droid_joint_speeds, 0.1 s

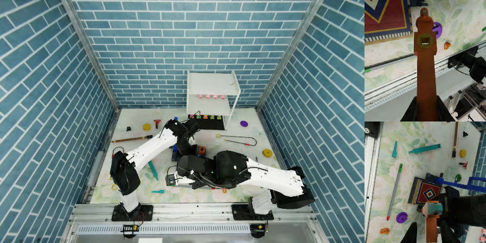R joints 83 92 112 -83 22 -30, 106 31 310, 42 37 -83, 83 20 51, 31. L joints -46 102 98 -79 28 -40, 187 -2 192, -27 -40 -88, -8 -90 43, 22. Camera -122 58 892, 63 -1 -78, -1 -100 0

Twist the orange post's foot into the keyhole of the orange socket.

[-0.03, 0.16, 0.20, -0.09, -0.05, 0.10, 0.67, 0.00, 0.00, 0.00, 0.00, 0.00, 0.00, 1.00]
